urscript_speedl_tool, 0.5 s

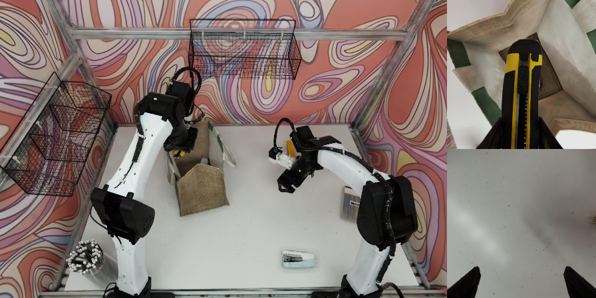R 233 788 494, -19 97 15, 65 1 76, 92. L -128 620 514, 0 95 31, 98 6 -18, 36. Camera 888, 0 77 63, 100 0 0

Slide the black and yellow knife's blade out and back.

speedl(in_tool([0.000, 0.000, 0.000, 0.00, 0.00, 0.00]), a=5) # right
rq_move(1) # right
speedl(in_tool([0.013, 0.043, 0.127, -0.01, -0.18, 0.02]), a=5) # left
rq_move(164) # left
